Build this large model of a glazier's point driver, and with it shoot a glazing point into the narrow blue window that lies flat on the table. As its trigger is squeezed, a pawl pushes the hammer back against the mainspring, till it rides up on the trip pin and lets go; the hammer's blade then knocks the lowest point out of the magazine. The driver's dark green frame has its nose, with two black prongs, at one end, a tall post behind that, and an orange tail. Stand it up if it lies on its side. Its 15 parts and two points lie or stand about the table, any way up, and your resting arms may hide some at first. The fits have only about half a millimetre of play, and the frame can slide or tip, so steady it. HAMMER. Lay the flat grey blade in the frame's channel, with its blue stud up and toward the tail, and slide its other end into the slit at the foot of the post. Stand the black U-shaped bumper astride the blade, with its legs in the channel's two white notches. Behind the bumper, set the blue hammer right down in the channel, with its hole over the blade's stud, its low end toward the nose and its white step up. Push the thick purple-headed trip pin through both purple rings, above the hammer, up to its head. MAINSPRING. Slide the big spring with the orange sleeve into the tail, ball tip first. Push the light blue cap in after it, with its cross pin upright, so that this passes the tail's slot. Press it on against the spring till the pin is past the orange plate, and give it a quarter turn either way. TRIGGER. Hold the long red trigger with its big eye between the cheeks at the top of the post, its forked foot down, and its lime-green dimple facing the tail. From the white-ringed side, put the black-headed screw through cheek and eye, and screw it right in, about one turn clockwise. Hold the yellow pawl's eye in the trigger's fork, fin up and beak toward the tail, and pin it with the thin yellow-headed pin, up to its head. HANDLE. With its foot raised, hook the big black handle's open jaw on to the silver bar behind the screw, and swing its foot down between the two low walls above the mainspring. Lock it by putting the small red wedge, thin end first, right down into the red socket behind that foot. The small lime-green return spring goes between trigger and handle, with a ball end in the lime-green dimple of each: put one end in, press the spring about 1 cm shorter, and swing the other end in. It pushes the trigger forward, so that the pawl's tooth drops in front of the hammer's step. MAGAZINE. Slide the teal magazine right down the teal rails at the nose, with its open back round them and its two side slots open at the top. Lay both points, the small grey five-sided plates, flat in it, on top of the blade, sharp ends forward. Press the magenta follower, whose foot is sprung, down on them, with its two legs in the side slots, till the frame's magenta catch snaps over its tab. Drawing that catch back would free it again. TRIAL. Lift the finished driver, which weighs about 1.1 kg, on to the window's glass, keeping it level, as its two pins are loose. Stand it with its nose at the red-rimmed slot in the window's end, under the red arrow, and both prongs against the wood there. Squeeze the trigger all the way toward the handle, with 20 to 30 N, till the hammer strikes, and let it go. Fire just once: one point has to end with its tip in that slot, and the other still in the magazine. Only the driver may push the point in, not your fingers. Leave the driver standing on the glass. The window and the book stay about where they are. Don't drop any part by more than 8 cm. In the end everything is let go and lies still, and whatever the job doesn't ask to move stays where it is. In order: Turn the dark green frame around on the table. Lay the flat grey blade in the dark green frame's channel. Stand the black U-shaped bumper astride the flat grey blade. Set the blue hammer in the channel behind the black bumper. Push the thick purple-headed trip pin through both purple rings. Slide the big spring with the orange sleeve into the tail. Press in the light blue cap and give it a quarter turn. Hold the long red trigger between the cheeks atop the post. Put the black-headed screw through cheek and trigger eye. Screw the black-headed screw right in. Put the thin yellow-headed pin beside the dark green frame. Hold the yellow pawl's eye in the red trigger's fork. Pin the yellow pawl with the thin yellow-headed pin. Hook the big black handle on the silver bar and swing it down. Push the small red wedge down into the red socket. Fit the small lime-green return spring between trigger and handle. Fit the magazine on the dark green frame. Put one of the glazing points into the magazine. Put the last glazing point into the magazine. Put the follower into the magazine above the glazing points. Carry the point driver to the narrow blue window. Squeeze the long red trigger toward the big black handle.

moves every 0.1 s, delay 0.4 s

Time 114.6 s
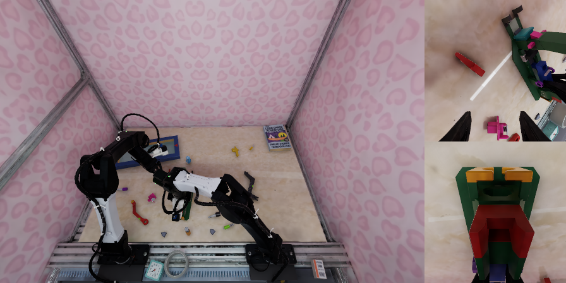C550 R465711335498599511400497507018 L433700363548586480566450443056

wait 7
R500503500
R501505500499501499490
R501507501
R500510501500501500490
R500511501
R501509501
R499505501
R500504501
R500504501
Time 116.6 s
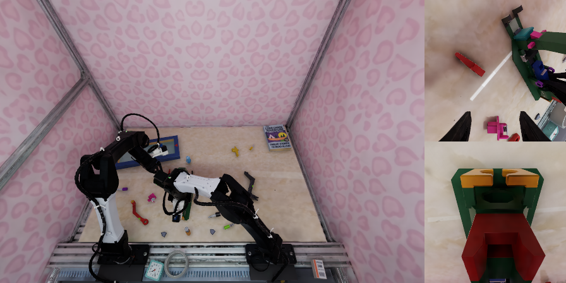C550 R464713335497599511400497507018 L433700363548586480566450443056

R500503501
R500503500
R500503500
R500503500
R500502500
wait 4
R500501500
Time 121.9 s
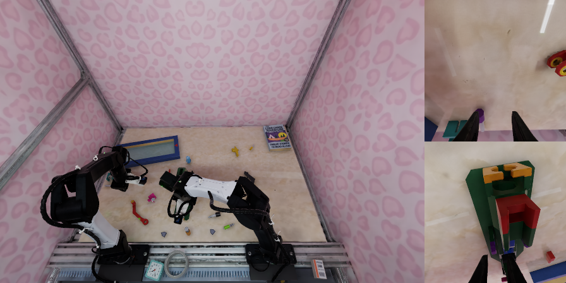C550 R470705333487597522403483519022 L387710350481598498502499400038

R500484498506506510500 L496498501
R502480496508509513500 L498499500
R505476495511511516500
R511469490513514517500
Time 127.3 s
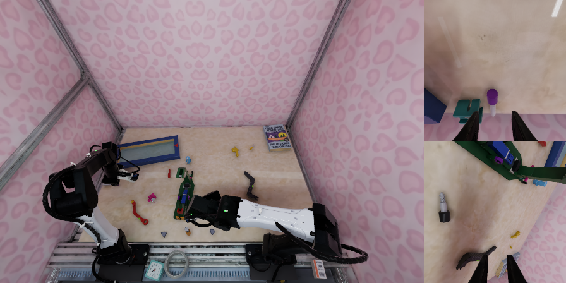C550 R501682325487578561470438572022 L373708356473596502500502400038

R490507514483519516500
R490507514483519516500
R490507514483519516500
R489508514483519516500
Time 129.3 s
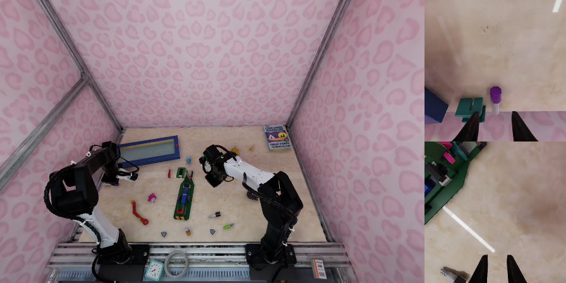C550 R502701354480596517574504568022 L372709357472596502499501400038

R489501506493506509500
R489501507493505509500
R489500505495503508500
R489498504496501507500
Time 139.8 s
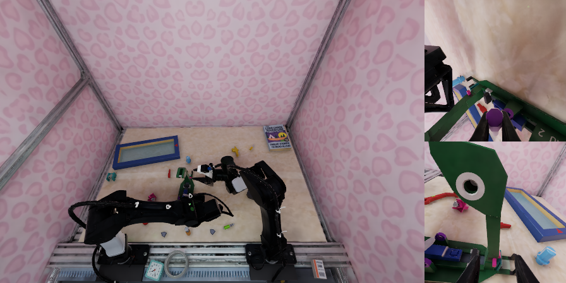C550 R476695361402516513509475596039 L484706334495571570485569429015

L523493507508496491490
L519492506507495493490
L513491506507494496490
L509490506506493498490
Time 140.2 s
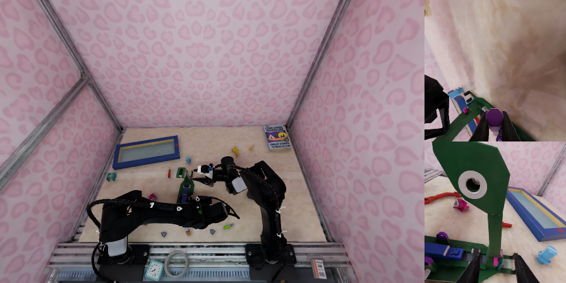C550 R476696361402516513509476597039 L491711334499570571488571431015

L504491505506492500490
L501492504505492501490
L499493503505492502490
L499493503505493503490
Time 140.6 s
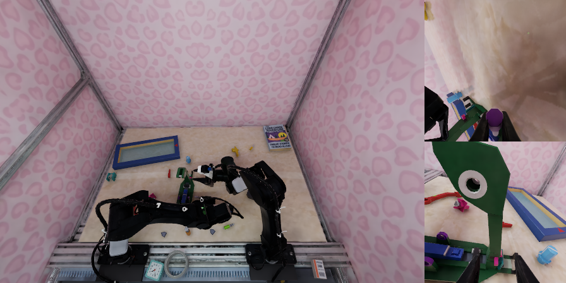C550 R476696361402516513509476597039 L494712335499569572491572431015

L499493503506493503490
L498493503506493503490
L498493503506493503490
L498493503505493504490
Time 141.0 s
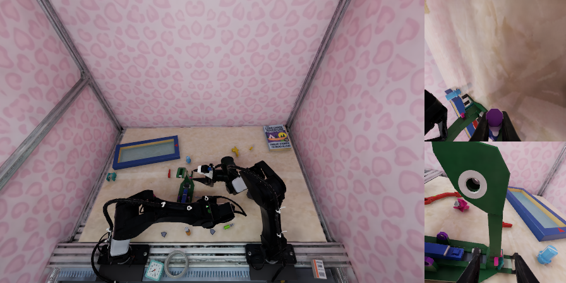C550 R476696361402516513509476597039 L494712335492570571493571429015

L498493503505493504490
L498494503505493504490
L495494504506493505490
L494494505506493505490
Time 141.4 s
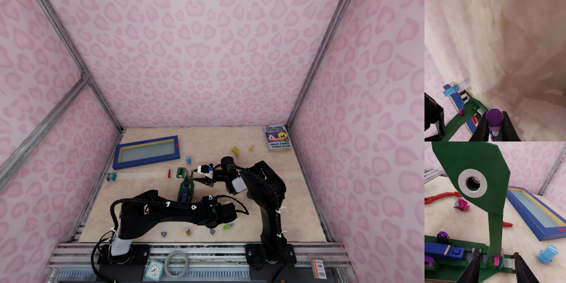C550 R476696360402516513509476597040 L493713335486570570493570429015

L494493505506493505490
L494493505505493505490
L495493505506494504490
L496493505506495504490
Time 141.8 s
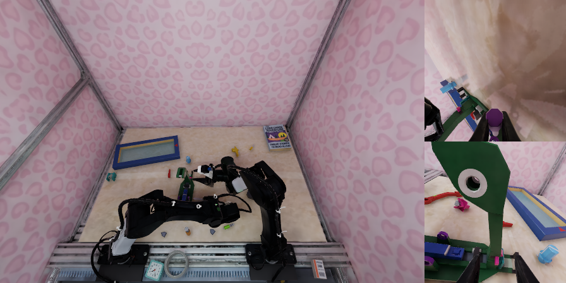C550 R476696360402516513509476597040 L493714335480570568494569428015

L497493504506497503490
L498492505506498502490
L499491505506498501490
L500491505506499501490
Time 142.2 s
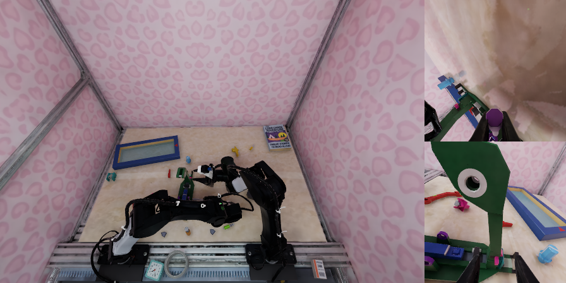C550 R477696361402516513509476597040 L492715334473570566495568427015

L501492505506499500490
L500495504504500501490
L499498502
hold
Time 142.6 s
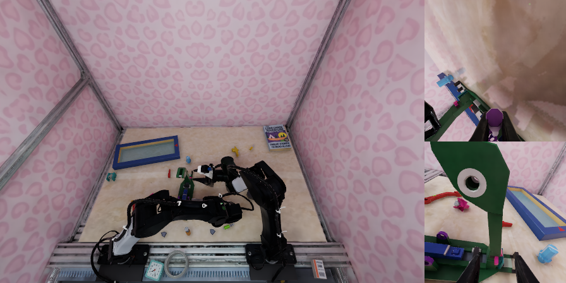C550 R477696361402516513509476597040 L492714335471568567495569428015

hold
hold
hold
R496500499
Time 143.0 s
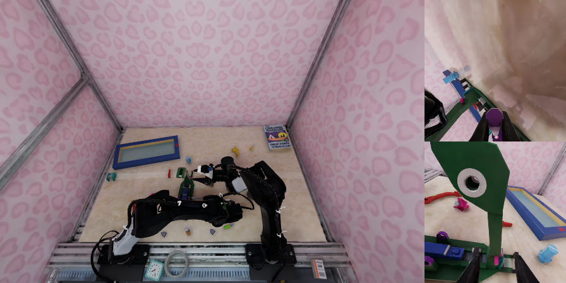C550 R477696361402516513509476597040 L491713336470565569495571430015

R492500498500499500500
R486501498
R482501500
R478502501
R478503503
R481508504
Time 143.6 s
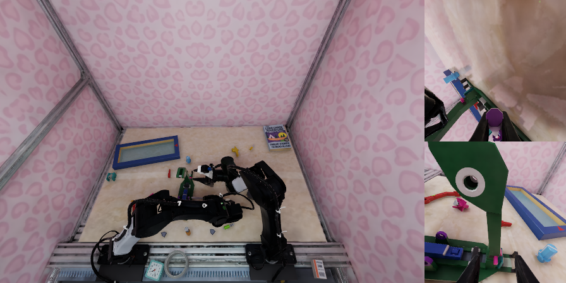C550 R476696361402517514510477597040 L491712336470565569495572430015

R484511504
R486512504
R486510504
R486509504
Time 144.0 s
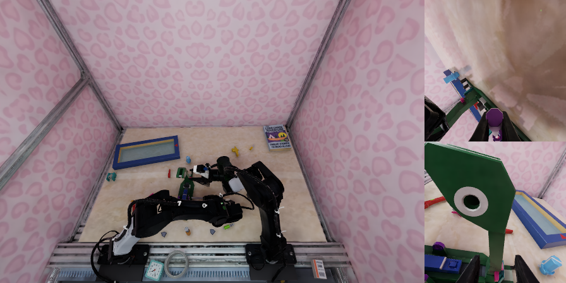C550 R471694360402516513509475596040 L491712336470565569495572430015

R487509503
R487509502
R490510502
R492509502
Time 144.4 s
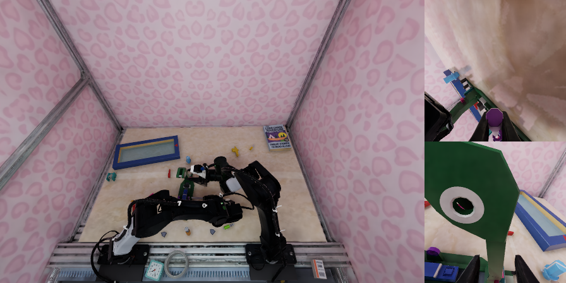C550 R468695361402516514510475596040 L491712336470565569495572430015

R494509502
R494509502
R494509502
R494509502
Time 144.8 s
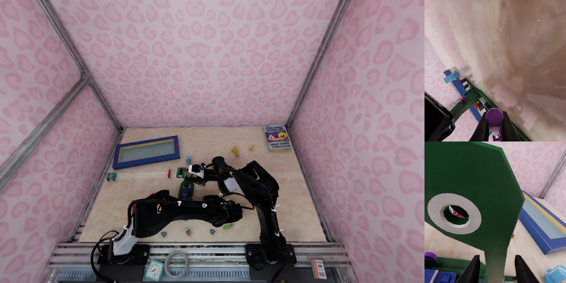C550 R466695361402516514510475596040 L491712336470565569495572430015

R495507500
R497503499
R498499500
R499498501
hold
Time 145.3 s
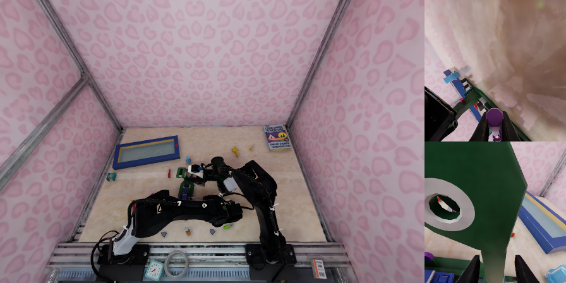C550 R465698362402517514509477597040 L491712336470565569494572430015

hold
hold
hold
R500500500500500500460
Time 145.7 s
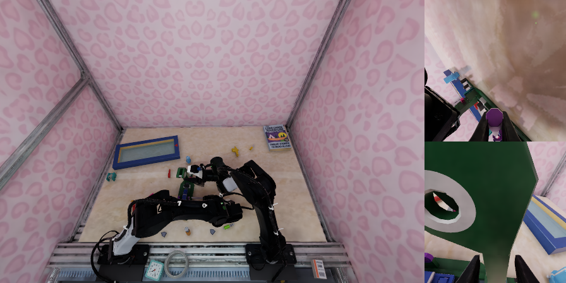C550 R465698362402517513509477597040 L491712336470565569494572430015

R500500500500500500460
R500500500500501500483
R500500501500501500484
R500500500500501500484
R500500500500500500484
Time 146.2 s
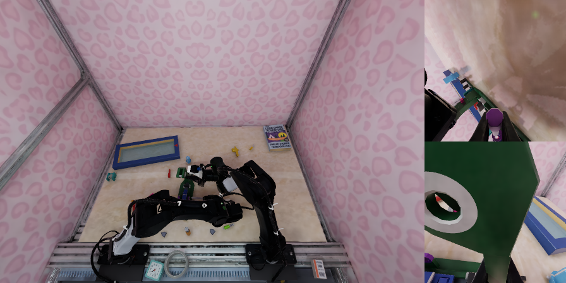C550 R465698362402517513509477597017 L491713336470566569495571430015

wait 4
L497501500
L495502499
L493502499
L494500499
L497497500
L500495500
L499495500
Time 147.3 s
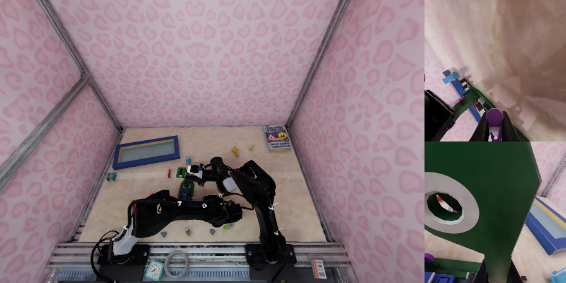C550 R465698362402517513509477597017 L490714336470565569494571430015

L499495500
L499495500
L499495500
L500495501
